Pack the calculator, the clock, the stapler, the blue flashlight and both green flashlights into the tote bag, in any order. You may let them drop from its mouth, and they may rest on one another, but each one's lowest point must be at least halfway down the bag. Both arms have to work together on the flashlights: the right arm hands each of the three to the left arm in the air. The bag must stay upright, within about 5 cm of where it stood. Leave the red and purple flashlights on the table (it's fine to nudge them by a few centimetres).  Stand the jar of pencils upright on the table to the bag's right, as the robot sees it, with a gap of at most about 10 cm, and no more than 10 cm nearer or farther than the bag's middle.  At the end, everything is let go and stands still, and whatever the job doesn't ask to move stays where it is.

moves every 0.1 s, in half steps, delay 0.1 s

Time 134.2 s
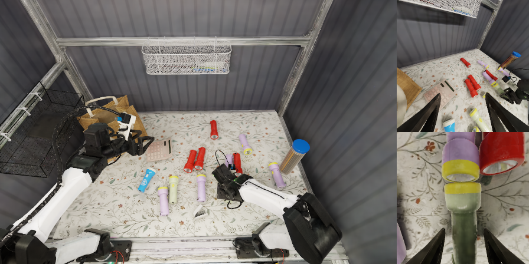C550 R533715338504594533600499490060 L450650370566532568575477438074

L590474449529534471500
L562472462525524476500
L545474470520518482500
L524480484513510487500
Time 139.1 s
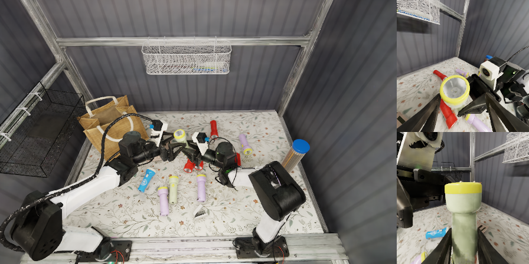C550 R481665370409495542542503591036 L481652368584514553555476420074

R498492498 L502478518506496497500
R500494498 L501482514504496496500
L499490510
L499496506
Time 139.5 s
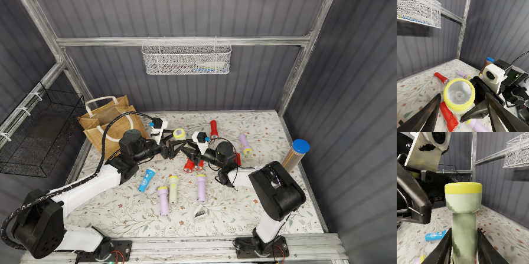C550 R481663370409493541541501591036 L481650370583511554555477420074

hold
hold
hold
hold
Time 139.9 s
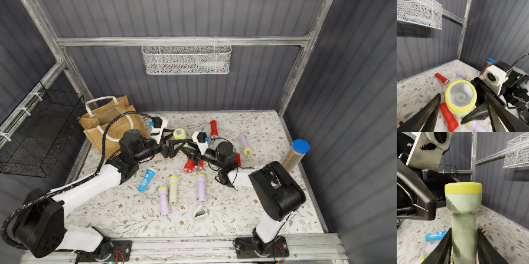C550 R481663370409493541541501591036 L481649370583511555556477420074

L502500500500500500460
L504500502500500500460
L506500505500500500460
L510502501500504500460
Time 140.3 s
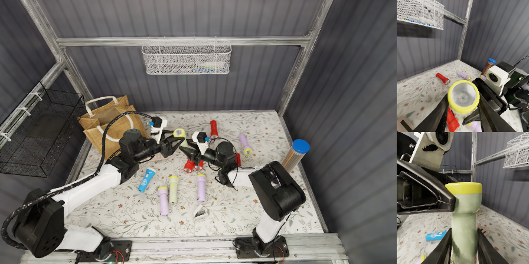C550 R481663370409493541541502591036 L481649371582511556557477421045

L510502499500504500460
L508502499500504500460
R498504498 L506502497
R498504498 L506502497
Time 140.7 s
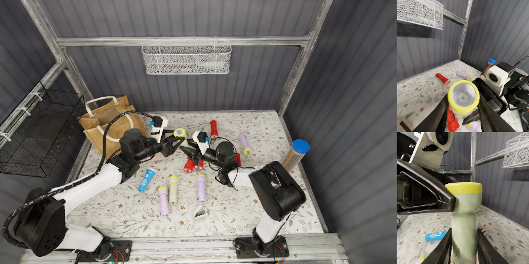C550 R481663370409493541541502591036 L481649371582511556557477421045

R496504498 L506502497
R498502498 L506502497
R498502498 L506502497
R498502498 L504500496
R498502498 L504500496
R498502498500500498528 L504500496
R498502498500500498528 L504502496
R528504485500500498525 L480484482
R563504476 L449460469502498500490
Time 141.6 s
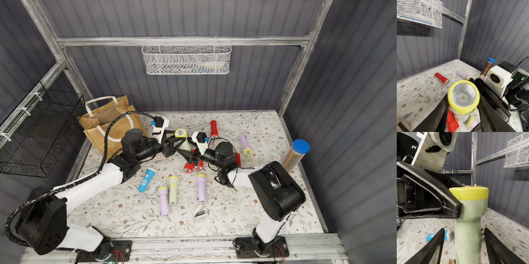C550 R481663369409493540540502592062 L482651371583512555556476420045

R553524457477520494500 L400434478499482510490
R527544451455536489500 L362420492494466517490
R470564455433550485500 L344432530487448533490
R438590476418564479500 L343454558477434544490
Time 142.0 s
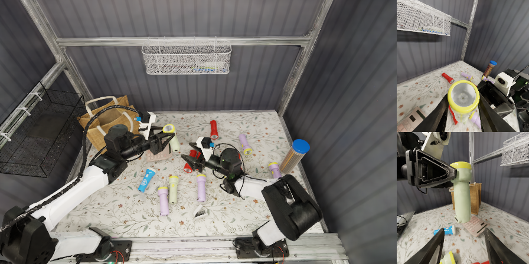C550 R482661358411498546546511588063 L466635371575513565566479428045

R432616501406576474500 L341484578467424551490
R438618518405586470500 L337510584460418556490
R448618521407592468500 L328526585456416556490
R454624513409592466500 L321528580456416556490
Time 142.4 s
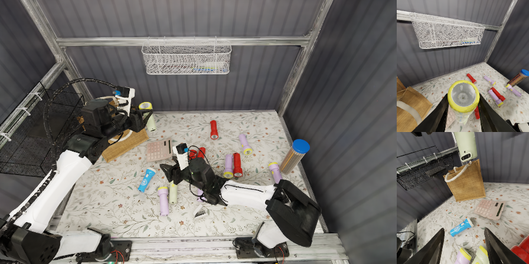C550 R464670352423526559564536568063 L448624384547529583588488454045

R458626502409590465500 L316524573460420552490
R462626494411588463500 L312516569465426551490
R473620487415582463500 L312520565467438543490
R482616478419576464500 L315524563472448537490
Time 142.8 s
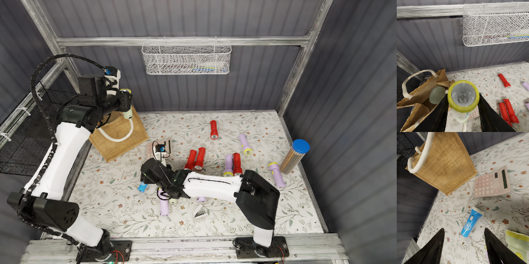C550 R445681350449560562584548523063 L424622401506546588600504491045

R502608476431566463500 L329538557471460531490
R513598475439556464500 L348548553471468525490
R527584475451544467500 L398572534468480519490
R531570475461534472500 L436598516465490512490
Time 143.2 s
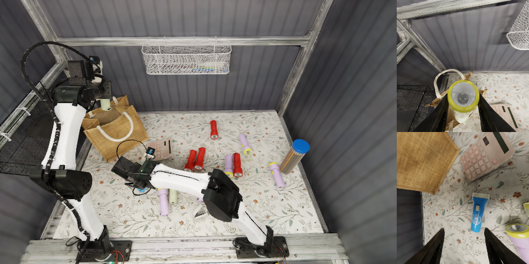C550 R435690348470581551589543484063 L398624415481553583598516512045

R540558480472522475500 L466608499463494508490
R540548486482514478500 L482602496467498505490
R537540494490508481500 L482590496471498505490
R528534499493506485500 L482582496474498503490
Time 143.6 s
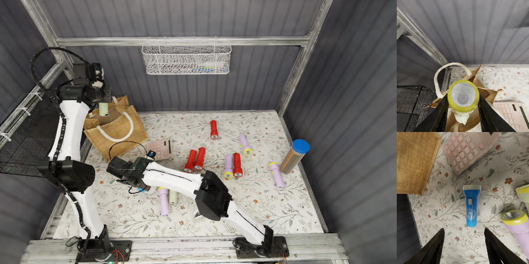C550 R437693345479588543589535471063 L394637418478563575597519512045

R522532502495504487500 L483558494481498504490
R520532504495504487500 L485542490485498505490
R518530504497504488500 L485528486487498505490
R514522505499504492500 L485518488491498505490
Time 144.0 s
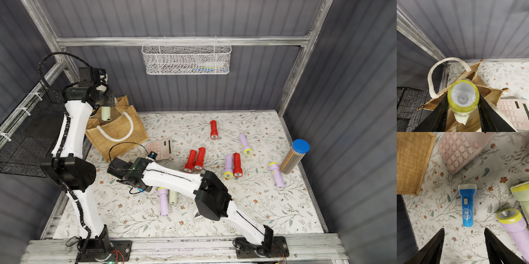C550 R438697344483590541590531469063 L394643419478567571597520511045

R509508507 L485516488491498505490
R505494509 L485516488492498503490
R503494506 L487516489492498503490
R502494504 L489516489492498503490
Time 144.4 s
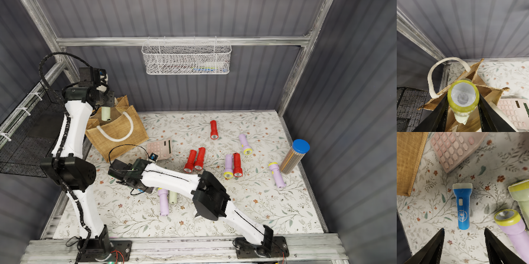C550 R439698344485590540591529469063 L394644419478568570597521510045

R502494504 L491512491494498503490
R502494504 L493504493
R502494504 L496500498
R502494502 L498496500
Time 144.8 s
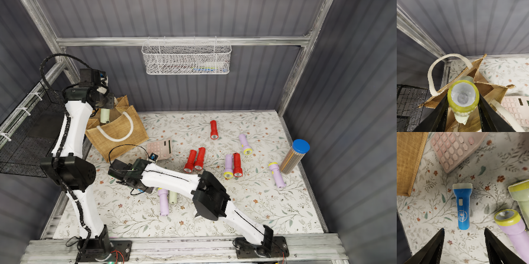C550 R439698344485590540591529469063 L392646417477570568597523510045

R500496502 L500496500
R500494502 L500496500
R500494502 L500494500
R498494500 L500494500
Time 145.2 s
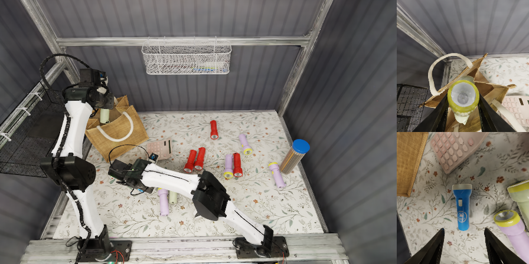C550 R439698345486590541591528469063 L392646417477570568597523510045

R500494500 L500494500
R500492500 L500496500
R500492500 L500496500
R500492500 L500494500
R500492500 L500496500
R500494500 L502494500
R500496500 L502496500
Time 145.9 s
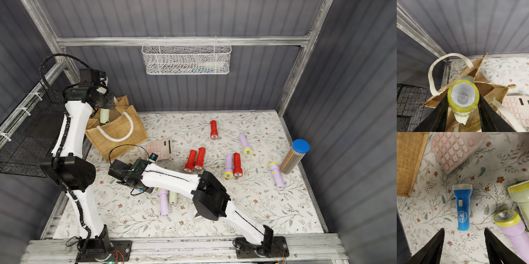C550 R439698345485590541590529469063 L392646417477570568597523510045

L502496500
L502496500
L502496500
R497524512 L502496500502500498530
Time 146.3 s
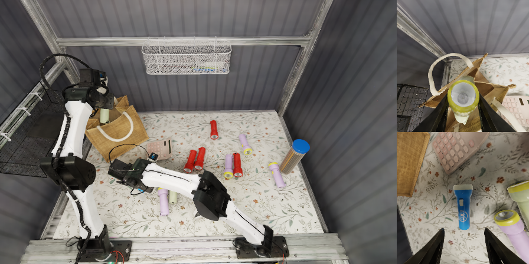C550 R439697345485590541590529469063 L392646417477570568597523510045

R494544523 L502496500502500498530
R489562525 L502496500502500498527
R486574523 L502496500
R480584514496496496500 L505484474504500498500
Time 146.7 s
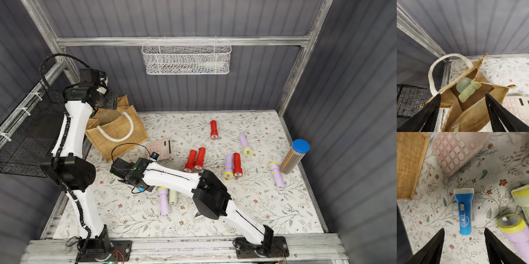C550 R439699348484589542589532468063 L392646417477570568597523510074

R477596506497496494500 L509472449508502499500
R482594502495496491500 L520452406517508494500
R484584500495496493500 L528430382529514489500
R488564499497496494500 L541422372538524482500
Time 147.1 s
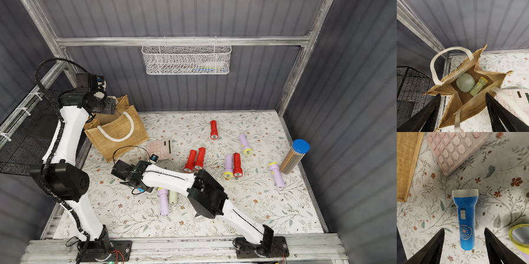C550 R437707349484589542589531468063 L393645406478570568597522509074

R490548497496496496500 L551424377543532476500
R494542497496496496500 L551442395539536474500
R496542496497496494500 L554462407533538475500
R498542496497496494500 L552476429524536478500
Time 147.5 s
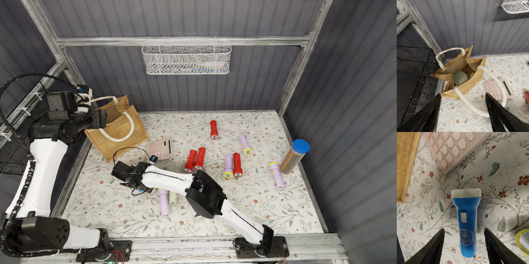C550 R435709350483589543589532468063 L399631380494553584600509501074

R499542494495496493500 L550484441518534482500
R500540496495498493500 L540488460514528485500
R501530494496498496500 L533496471509524489500
R498510496 L525504489505518492500
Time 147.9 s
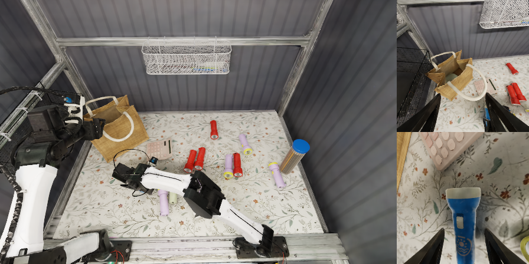C550 R436714350486590542590529468063 L403628371506545589600502492074

R496494498 L518508500500514496500
R496492500 L513512507498510498500
R498492500 L509512509498508498500
R498492498 L507512509498506498500
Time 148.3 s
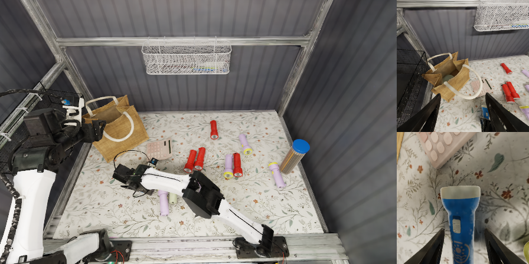C550 R436715349486590541591528469063 L405627370511543590599500488074

R496492498 L507512509498506498500
R498494498 L505512507496506500500
R498494500 L503510506
R498494500 L502508504
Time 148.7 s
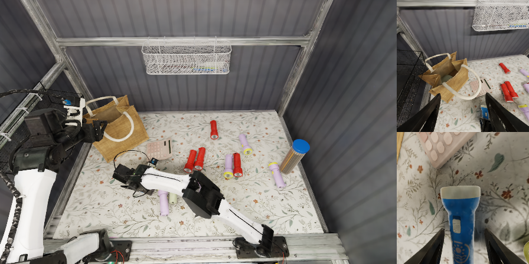C550 R436715349486590541591528469063 L405628370513543589599500486074

R498494500
R498494500
R498494500
R498494500
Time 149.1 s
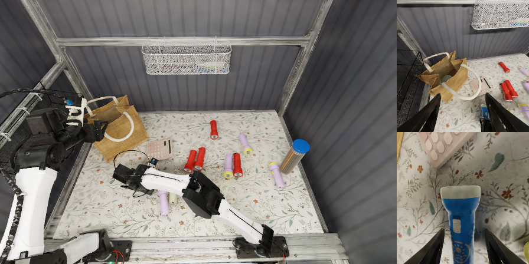C550 R436715349486590541591528469063 L406629371514544589599500484074

R500494500
R500494500
R500494500
R502494500
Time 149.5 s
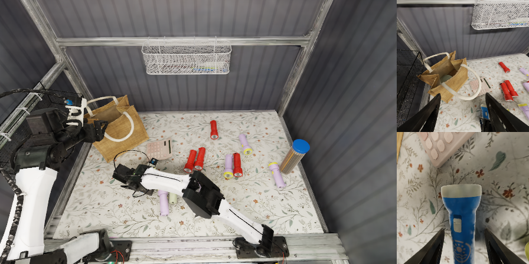C550 R435715349485590541591529469063 L406629371514544589599500484074

R502496502
R502496502
R502496502
R502496500
R502496500
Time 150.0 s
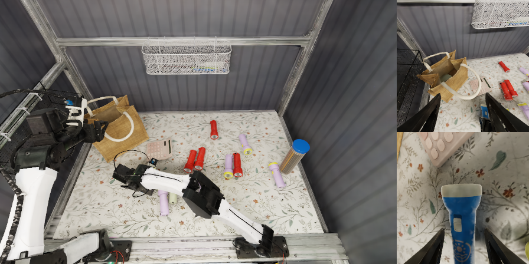C550 R435715349485590540590529469063 L406629371514545588599499484074

R502496502
L500496500
L500496500
L500496500
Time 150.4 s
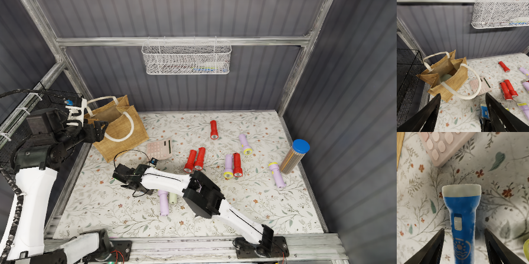C550 R436714349485590541590529469063 L406629370514545588599499484074

R500500502500500498460 L500496500
R500500502500500498460
R500498502500500498460
R500498502500500500467
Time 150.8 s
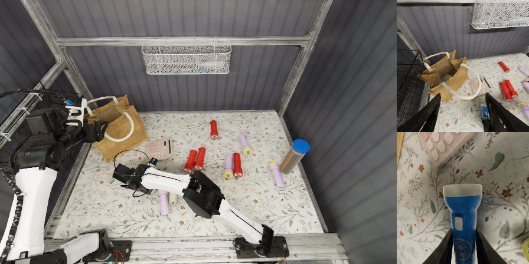C550 R436714349486590540591528469034 L406629370514545588599500484074

R498498502502500500467
R498500502502500500467
R498470502
R500438504
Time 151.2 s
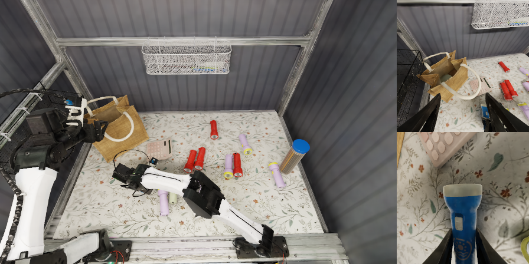C550 R436714349486590540591528469034 L406629370514545588599500484074

R517402508514490503490
R541384512526480503490
R579396516548464503490
R585396531567452513490
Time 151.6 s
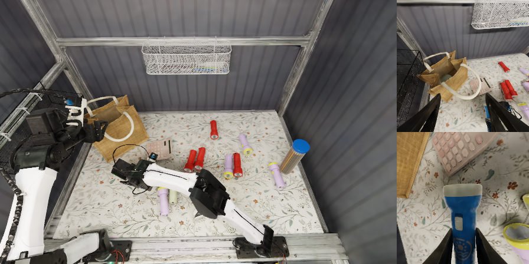C550 R440702349483588544592530475034 L406629370514545588599500484074

R586408547580442522490
R568410561589438529490
R554408564595434534490 L528508497505510494500
R548400557597432534490 L557516492507520489500
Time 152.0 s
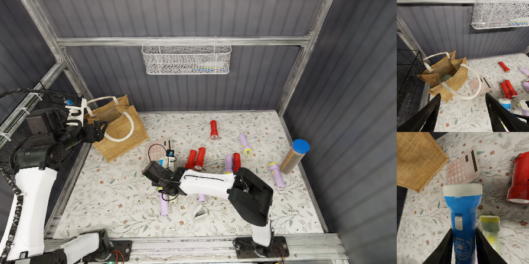C550 R464694353463569563592536515034 L406629370514544588599500484074

R545388549599426536490 L602534484510536481500
R548378539601422537490 L639546482511550473500
R549372529603418537490 L658550484511558469500
R549370515605416537490 L662546485516560465500
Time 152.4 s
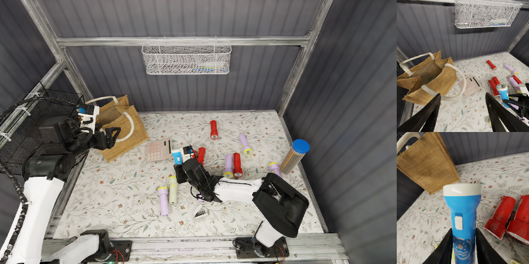C550 R478689361442544568581533548034 L421634367533540586594493467074

R540368502603416533490 L662540485518560464500
R529366489601416531490 L663534481520560462500
R486376480582428523490 L663524481522558462500
R452396475561442514490 L663522483522558462500
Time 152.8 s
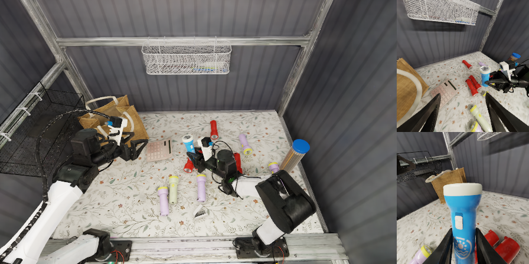C550 R490675371420509560560518578034 L447644364563529572578482440074

R434410473543458508490 L648518503517546470500
R442428478529472507490 L632510522515532475500
R464468478518482504490 L605494535514518481500
R480492482510486501490 L584486541512508485500
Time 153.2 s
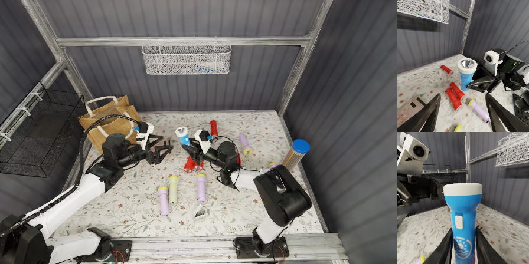C550 R484662371412495546546505589034 L471652364581518555558476422074

R488502485506488499490 L556472538513500489500
R488502485506490501490 L541470532511496491500
R489500487506490501490 L522482520507496493500
R489500487506492501490 L513494513502496496500
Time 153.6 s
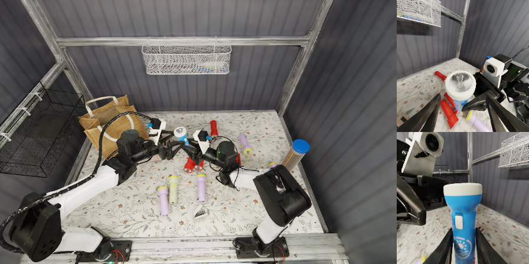C550 R483662370411495545544504590034 L480650369584512553555477420074

R491498489506492501490 L505502509
R493492491506494503490 L505502507
R495492493506496503490 L506502505
R498494496 L506502505
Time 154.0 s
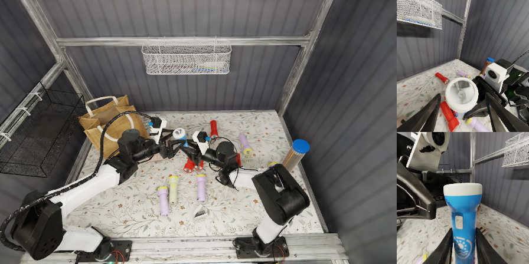C550 R482662369409494542541503591034 L481649370583511555556478420074

R500496498 L506504505
L504502504
L502500502
hold
